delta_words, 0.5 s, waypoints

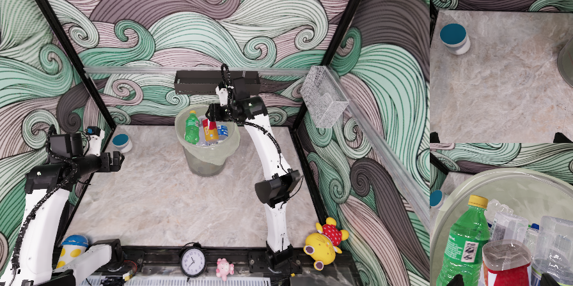R -1 529 596, -51 65 57, 86 36 36, 61. L -381 569 411, 5 69 73, 100 -3 -3, 94. Camera 879, 0 76 64, 100 0 0

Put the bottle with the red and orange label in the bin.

R right 7 up 10 tipaway 2 close 1 L right 0 open 1
